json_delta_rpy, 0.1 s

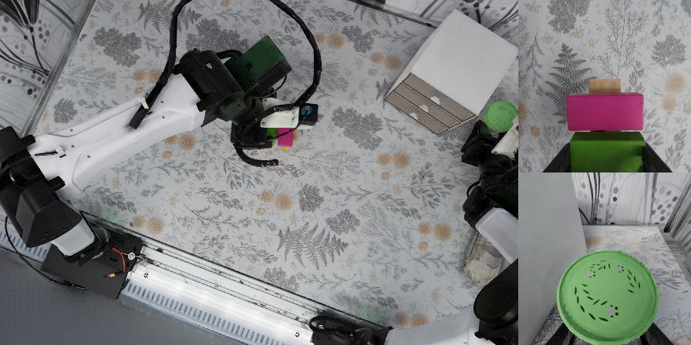R 529 -426 42, 91 4 -40, 3 -100 -1, 52. L 338 32 125, 9 -33 -94, -96 -26 0, 60. Camera 159 -21 768, 14 6 -99, 35 -94 0

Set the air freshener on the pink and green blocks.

{"right": {"position": {"x": 0.4, "y": -0.3, "z": 0.8}, "rotation": {"roll": 0.1, "pitch": -0.3, "yaw": -0.1}, "grip": 0.41}, "left": {"grip": 0.51}}
